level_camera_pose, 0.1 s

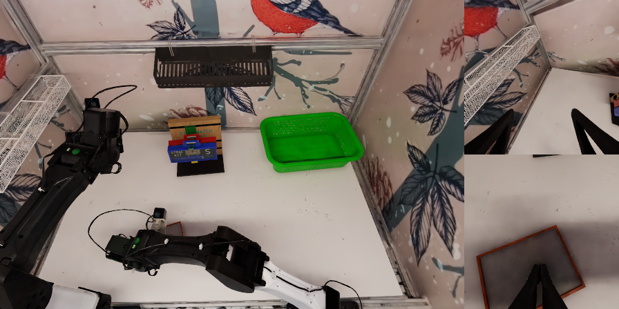R -227 846 337, 4 79 61, 100 0 -6, 3. L -398 541 507, -58 44 69, 81 35 46, 83. Camera 876, -1 77 63, 100 1 0
R443712334504579561600500494003 L401635377442544569581535546083

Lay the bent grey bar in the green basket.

R442707334501579561600504494000 L401635377442544569581535546084
